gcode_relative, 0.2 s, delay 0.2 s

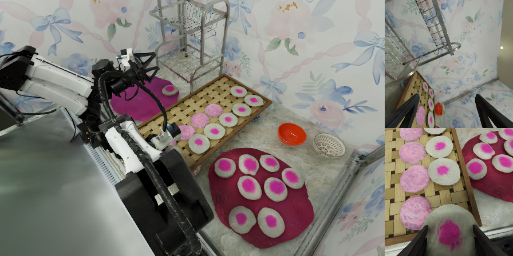R 127 -93 129, 62 -11 -78, -16 -99 2, 66. L 306 217 262, 97 -10 23, -25 -34 91, 92. Camera -20 -375 672, 41 46 -79, 74 -67 0

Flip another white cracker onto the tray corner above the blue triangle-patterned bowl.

T1 G91 G1 X-0.2 Y0.0 Z-0.4 A0.0 B0.0 C0.0 S54.1
T2 G91 G1 X0.0 Y0.0 Z0.0 A-0.1 B0.0 C0.0 S92.6
